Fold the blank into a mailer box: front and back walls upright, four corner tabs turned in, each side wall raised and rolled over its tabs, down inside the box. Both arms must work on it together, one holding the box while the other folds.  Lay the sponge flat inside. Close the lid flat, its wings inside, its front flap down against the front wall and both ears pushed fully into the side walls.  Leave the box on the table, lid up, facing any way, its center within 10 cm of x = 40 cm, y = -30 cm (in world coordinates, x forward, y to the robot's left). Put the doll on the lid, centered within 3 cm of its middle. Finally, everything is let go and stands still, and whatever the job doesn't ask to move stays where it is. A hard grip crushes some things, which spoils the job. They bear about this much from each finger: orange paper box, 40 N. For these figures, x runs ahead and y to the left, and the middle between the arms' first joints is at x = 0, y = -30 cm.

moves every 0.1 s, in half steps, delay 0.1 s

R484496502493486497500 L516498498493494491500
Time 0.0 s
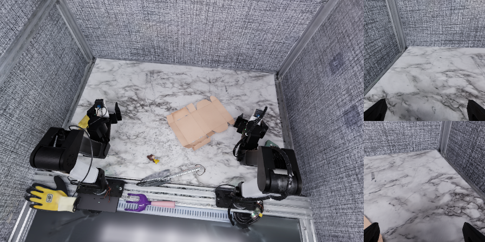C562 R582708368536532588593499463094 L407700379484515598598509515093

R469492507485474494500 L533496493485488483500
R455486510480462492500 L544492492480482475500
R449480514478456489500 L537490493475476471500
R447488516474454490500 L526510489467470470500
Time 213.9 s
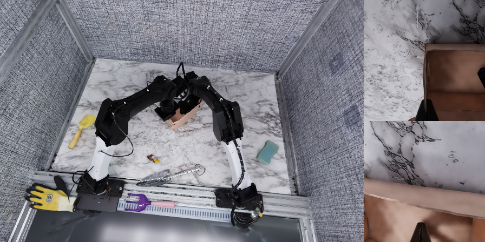C562 R496728383461592491567535565000 L480713367499600498574502568001

R548596470481504471500 L503492503
R548596470481502471500 L504492501
R548596470481502471500 L503492503
R548596470481502471500 L501492503
R548596470481502471500 L501492503
R548596470481502471500 L501492503
R548596470481502471500 L501492503
R548596470481504471500 L501492503
R548596470481502471500 L501492503
R548596470481502471500 L502494501
R548596470481502471500 L502494501
R548596470481502471500 L502494501
R548596470481504471500 L502494501
R548596470481502471500 L502494501
R548596470481502471500 L502494501
R548596470481502471500 L502494501
R548596470481502471500 L502494501
R548596470481502471500 L502494501
R548596470481502471500 L502494501
R548596470481504471500 L502494501
R548596470481502473500 L502496501
R548596470481502471500 L502496501
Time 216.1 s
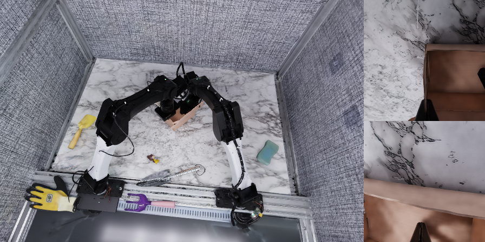C562 R496728383461592491567535565000 L480713367499600498574502568001

R548596470481502471500 L502496501
R548596470481502471500 L495500496497500501500
R548596470481502473500 L491506490
R548596470481502473500 L491506490497500501525
R548596470481502471500 L492506493497500501525
R548596470481502473500 L487508489494500504515
R548596470481502473500 L476518484490498509500
R548596470481502473500 L472524483487498510500
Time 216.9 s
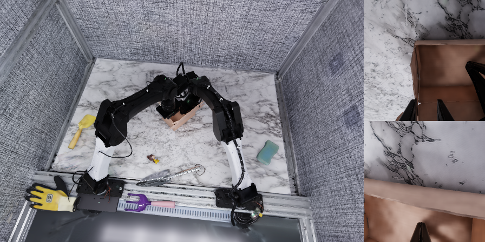C562 R497728383461592491567535565000 L483710368503600503575496566025

R547596469481502473500 L472524483487498510500
R547596469481502473500 L473508481488498508500
R548596470481502473500 L474490479491498505500
R548596470481502473500 L478470480495498502507
R548596470481502473500 L482454485498498499507
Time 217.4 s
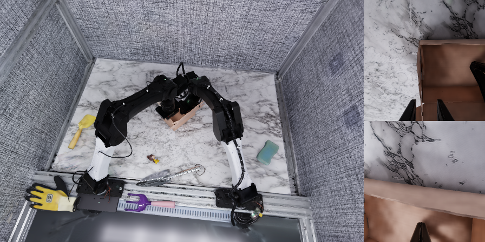C562 R497728383461592491567535565000 L482710367502600501575498566027

R548596470481502473500 L484462487
R547596469481502473500 L488476493
R548596470481502473500 L480492486
R548596470481502473500 L473498481
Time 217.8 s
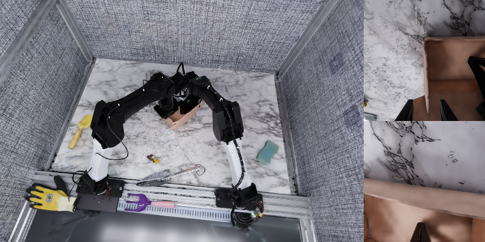C562 R497728383461592491567535565000 L481705366502600502575497566031

R548596470481502473500 L468500477
R547596469481502473500 L477500487
R547596469481502473500 L483502493499498497506
R548596470481502473500 L483506493499498497506
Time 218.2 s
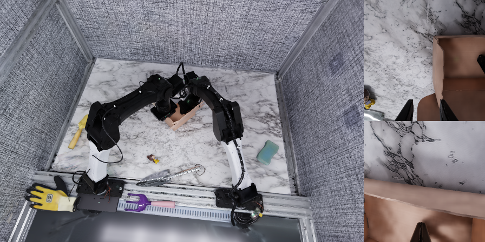C562 R497728383461592491567535565000 L478704363502600501575498566033

R548596470481502473500 L480508490
R548596470481502473500 L480504490
R548596470481502473500 L481502493
R548596470481502473500 L483504495
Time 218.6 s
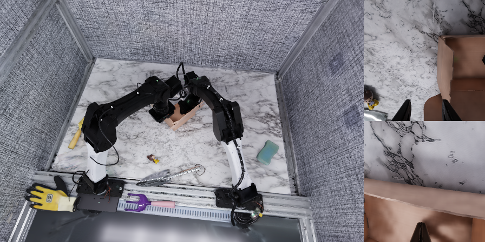C562 R497728383461592491567535565000 L475705361502600501575498566037

R547596469481502473500 L486504497
R547596469481502473500 L491506501
R548596470481502473500 L493506502
R548596470481502473500 L493506502
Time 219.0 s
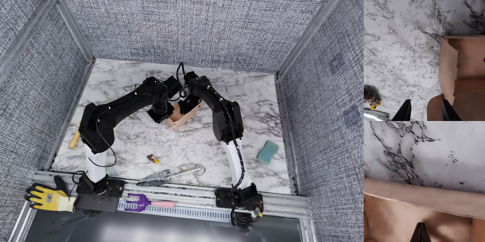C562 R497728383461592491567535565000 L475705360502600502575497566037

R548596470481502473500 L492506499
R547596469481502473500 L492504499
R547596469481502473500 L496502499
R548596470481502473500
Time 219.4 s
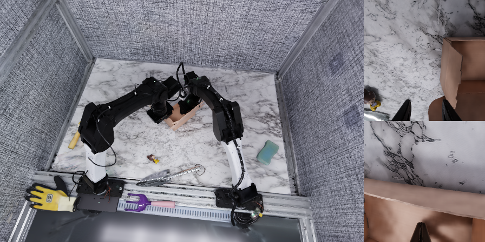C562 R497728383461592491567535565000 L474706360502600501575498567037

R548596470481502473500
R548596470481502473500
R547596469481502473500
R547596469481502473500
R548596470481502473500 L498514499
R548596470481502473500 L497526501
R548596470481502473500 L497538501
R547596469481502473500 L499540504
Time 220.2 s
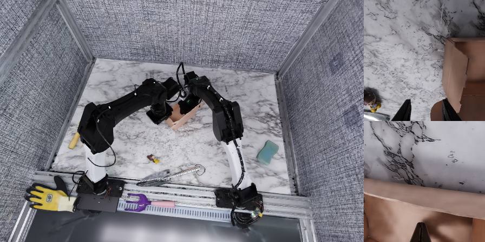C562 R497728383461592491567535565000 L473707360502600500575498567037

R548596470481502473500 L502528507
R548596470481502473500 L503514508
R548596470481502473500 L515504517
R547596469481502473500 L522504521
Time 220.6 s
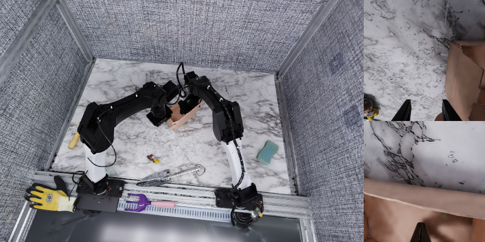C562 R497728383461592491567535565000 L473712359502600500574498567037

R547596469481502473500 L528504528
R548596470481502473500 L531510530
R548596470481502473500 L524526520496498505500
R548596470481502473500 L518536514493498508500
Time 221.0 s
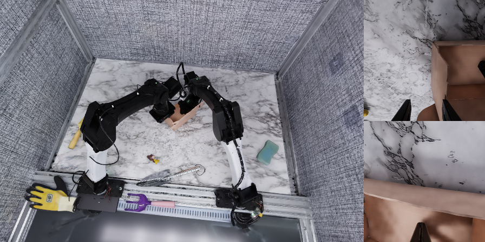C562 R497728383461592491567535565000 L477709364506600504574493567037

R547596469481502473500 L516542508493498508500
R547596469481502473500 L516548508493498508500
R548596470481502473500 L514550508495500507500
R548596470481502473500 L517550511
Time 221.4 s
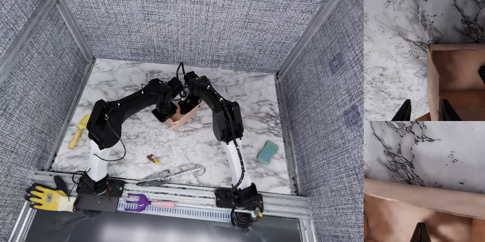C562 R497728383461592491567535565000 L478713366504600502574496567037

R548596470481502473500 L517540511
R548596470481502473500 L516540508
R548596470481502473500 L512540507
R548596470481502473500 L511544504
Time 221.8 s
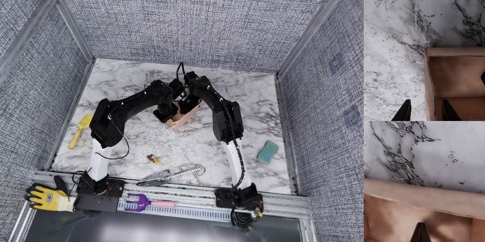C562 R497728383461592491567535565000 L479717367504600502574496567037

R547596469481502473500 L506542502
R547596469481502473500 L501546496496498505500
R548596470481502473500 L498548493495498507500
R548596470481502473500 L497550490495498507500
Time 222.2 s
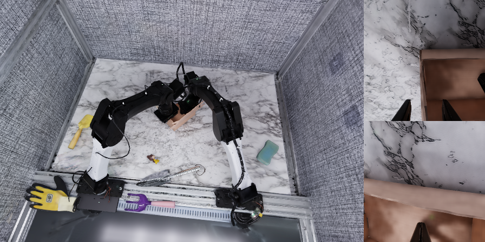C562 R497728383461592491567535565000 L480718368505600503574494567037

R548596470481502473500 L498548493496498505500
R547596469481502473500 L500540494496498505500
R547596469481502473500 L501532496496500505500
R548596470481502473500 L505528498
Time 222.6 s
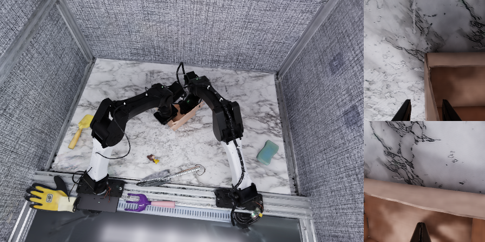C562 R497728383461592491567535565000 L479721367504600502574495567037

R548596470481502473500 L503528497496500505500
R548596470481502473500 L504528495496500505500
R547596469481502473500 L504528495496500505500
R547596469481502473500 L501524496
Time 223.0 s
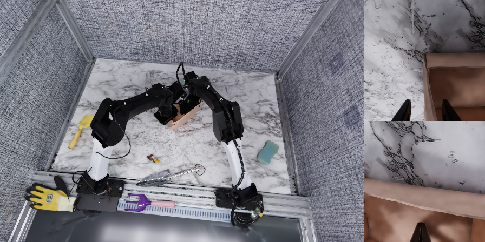C562 R497728383461592491567535565000 L479722367504600502574495567037

R548596470481502473500 L501514498
R548596470481502473500 L503504499
R548596470481502473500
R547596469481502473500
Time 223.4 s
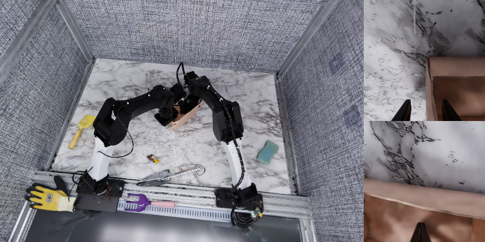C562 R497728383461592491567535565000 L479725366503600500574498567037

R548596470481502473500
R548596470481502473500
R548596470481502473500
R547596469481502473500
R548596470481502473500
R548596470481502473500
R548596470481502473500
R547596469481502473500
R547596469481502473500 L499484502
R548596470481502473500 L499470502503500497500
R548596470481502473500 L498456499
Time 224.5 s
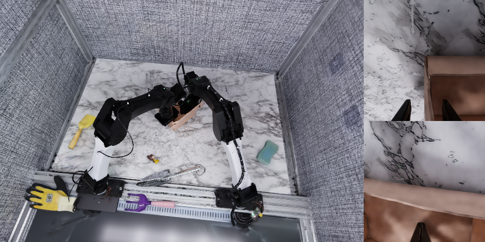C562 R497728383461592491567535565000 L480725367503600501574497567037

R548596470481502473500 L496448494501500496500
R547596469481502473500 L496436494
R548596470481502473500 L496428494504500495500
R548596470481502473500 L503436499507500492500
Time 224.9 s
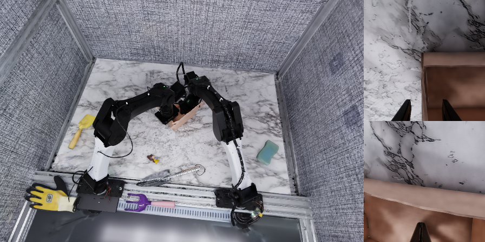C562 R497728383461592491567535565000 L480721368503600502574496567037

R548596470481502473500 L506448502508500490500
R547596469481502473500 L510462506508500490500
R547596469481502473500 L515470510509500488500
R548596470481502473500 L521472517513500484500
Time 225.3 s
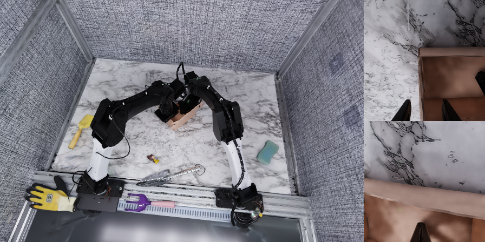C562 R497728383461592491567535565000 L481717368505600504574493567037

R548596470481502473500 L525476523516500481500
R548596470481502473500 L526482521517500479500
R548596470481502473500 L522490515517500479500
R547596469481502473500 L521496513514500480500
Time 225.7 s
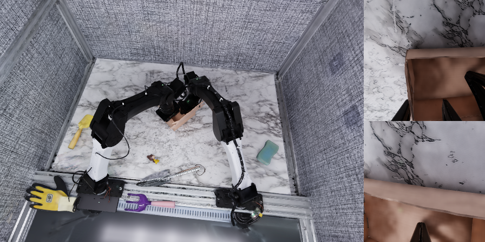C562 R497728383461592491567535565000 L483717370509599509573487567037

R547596469481502473500 L523498513511500483500
R548596470481502473500 L523500513508500486500
R548596470481502473500 L523506513508502486500
R548596470481502473500 L522512515508502486500
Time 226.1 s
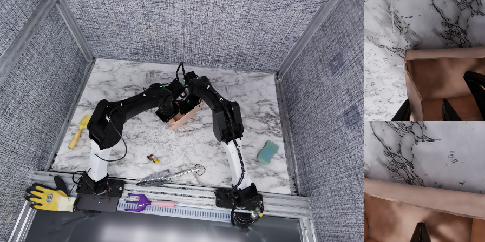C562 R497728383461592491567535565000 L483718370511599511573484567037

R548596470481502473500 L522516515508502486500
R547596469481502473500 L523522513507502488500
R547596469481502473500 L523528513507502488500
R548596470481502473500 L521530513507502488500
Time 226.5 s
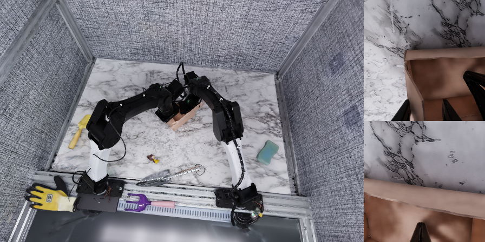C562 R497728383461592491567535565000 L483718370512599512573483567037

R548596470481502473500 L521530513506502490500
R548596470481502473500 L521530513504502489500
R547596469481502473500 L521530513504502491500
R548596470481502473500 L521530513504502491500
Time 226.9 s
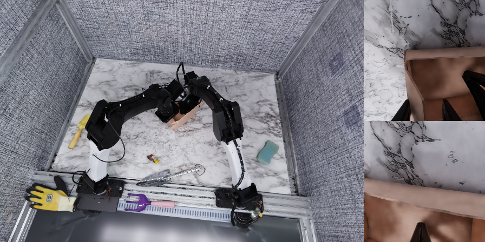C562 R497728383461592491567535565000 L483718370513598513572482567037

R548596470481502473500 L521530513504502491500
R548596470481502473500 L521530513504502491500
R547596469481502473500 L521530513504502491500
R547596469481502473500 L521530513504502491500
R548596470481502473500 L513520505501502492500
R548596470481502473500 L503512497500502496500
R548596470481502473500 L495504490496502499500
R547596469481502473500 L488494482496502500500
R548596470481502473500 L488496482
R548596470481502473500 L489496483
R548596470481502473500 L491486484
R547596469481502473500 L493478484
R547596469481502473500 L492468486496502500500
R548596470481502473500 L494458487
R548596470481502473500 L497460492
R548596470481502473500 L498470493
R547596469481502473500 L495482490
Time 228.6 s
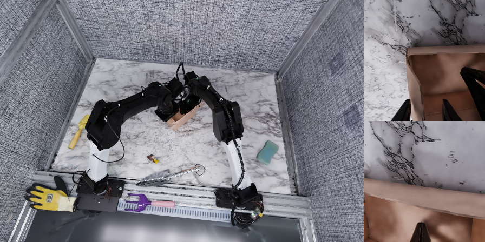C562 R497728383461592491567535565000 L483715370512599512573483567037

R548596470481502473500 L497482490
R548596470481502473500 L498482493
R548596470481502473500 L498482493
R547596469481502473500 L500482494
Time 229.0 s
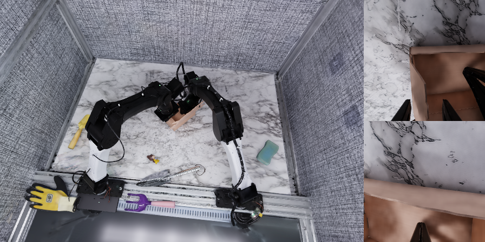C562 R497728383461592491567535565000 L482715369511599511573485567037

R547596469481502473500 L501482496
R548596470481502473500 L501486496
R548596470481502473500 L501492498
R548596470481502473500
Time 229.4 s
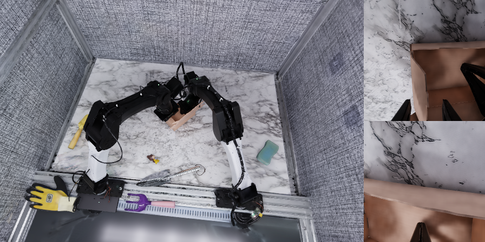C562 R497728383461592491567535565000 L482712369513599511573483567037

R547596469481502473500 L500504500
R548596470481502473500 L500504500
R548596470481502473500 L500504500
R548596470481502473500 L500504500
R547596469481502473500 L500504500
R547596469481502473500 L500504500
R548596470481502473500
R548596470481502473500
R548596470481502473500 L500504500
R548596470481502473500
R548596470481502473500
R548596470481502473500
R547596469481502473500
R547596469481502473500
R548596470481502473500 L504506506500500500495
R548596470481502473500 L509506510501500498495
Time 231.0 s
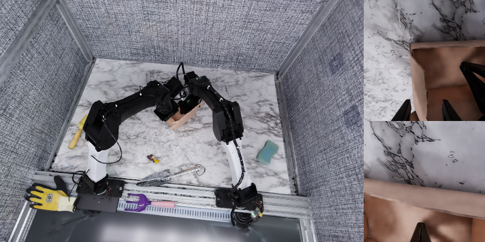C562 R497728383461592491567535565000 L482712369513599511573483566036

R548596470481502473500 L512508513501500498495
R547596469481502473500 L518508515
R547596469481502473500 L521510519501500496500
R548596470481502473500 L521512517
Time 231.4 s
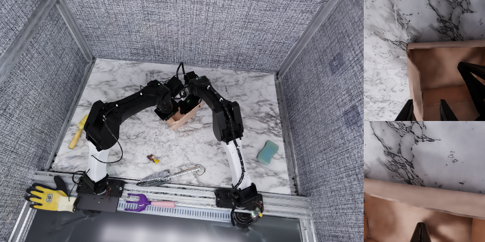C562 R497728383461592491567535565000 L483712370514598511573482566032

R548596470481502473500 L519512516
R548596470481502473500 L521510517503500497500
R548596470481502473500 L516508515
R548596470481502473500 L511508511
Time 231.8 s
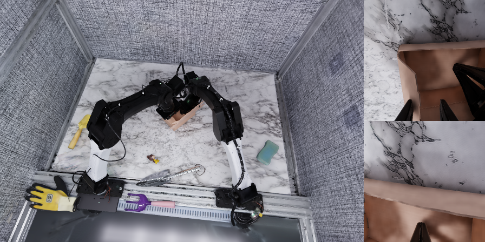C562 R497728383461592491567535565000 L485713371514598512573482566032

R547596469481502473500 L511508511
R547596469481502473500 L509508510
R548596470481502473500 L509508510
R548596470481502473500 L509508510
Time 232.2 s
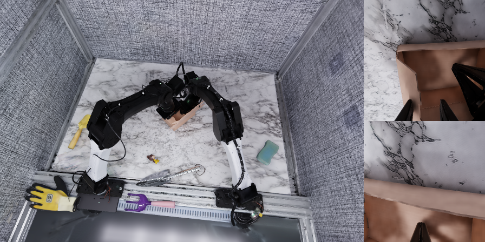C562 R497728383461592491567535565000 L485713372514598512573481566032

R548596470481502473500 L508506507
R547596469481502473500 L507504505
R547596469481502473500
R548596470481502473500
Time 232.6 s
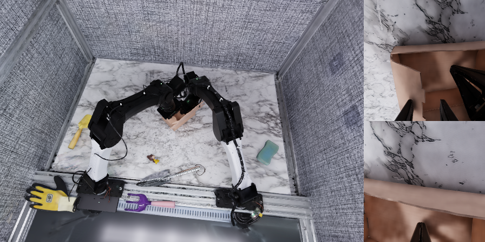C562 R497728383461592491567535565000 L486714373515598513573480566032

R548596470481502473500
R548596470481502473500
R547596469481502473500
R547596469481502473500
R548596470481502473500 L497492497
R548596470481502473500 L493484495
R548596470481502473500 L490476492
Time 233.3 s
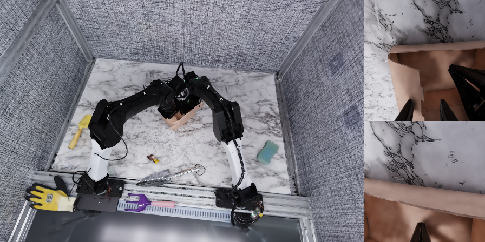C562 R497728383461592491567535565000 L486713373515598513573480566032

R548596470481502473500 L487470489
R548596470481502473500 L479474483493498506504
R547596469481502473500 L475476477490498509500
R547596469481502473500 L478478480492500510500
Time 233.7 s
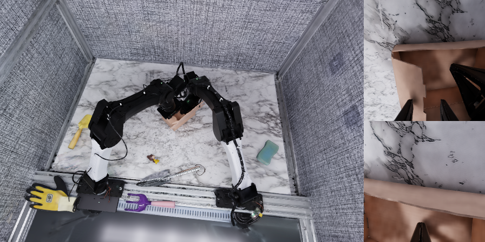C562 R497728383461592491567535565000 L486713372514598512573481566032

R548596470481502473500 L473488476489500511500
R548596470481502473500 L471496476489500513500
R548596470481502473500 L471500476488500515500
R547596469481502473500 L470500478488500515500
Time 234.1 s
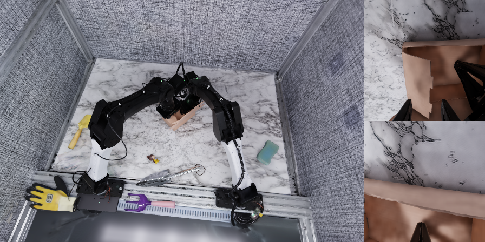C562 R497728383461592491567535565000 L484710370511599509573486567035

R547596469481502473500 L470504478487500516500
R548596470481502473500 L466506476486500518500
R548596470481502473500 L469508479488500515500
R548596470481502473500 L474506483491500512500
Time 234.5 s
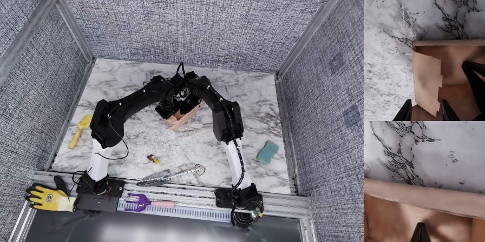C562 R497728383461592491567535565000 L482710369507600505574492567035

R548596470481502473500 L477502487492500510500
R548596470481502473500 L481502488494500509500
R547596469481502473500 L483502489495500507500
R547596469481502473500 L485502490495500507500
